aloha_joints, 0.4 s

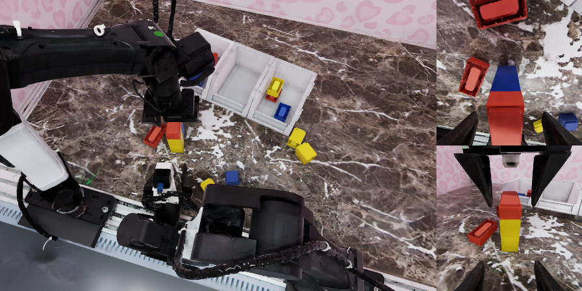R joints 96 127 51 42 78 32, 125 95 56, 96 26 -14, 26 -97 1, 54. L joints -40 94 68 -62 0 -55, 225 118 96, 1 -1 -100, 28 -96 2, 69. Camera -93 -75 714, 42 11 -90, 27 -96 1
[-0.690, 1.646, 1.187, -1.087, 0.002, -0.965, 0.76, 1.668, 2.223, 0.892, 0.741, 1.362, 0.567, 0.60]

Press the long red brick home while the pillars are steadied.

[-0.690, 1.617, 1.285, -1.228, 0.002, -0.928, 0.77, 1.668, 2.223, 0.892, 0.741, 1.362, 0.567, 0.60]
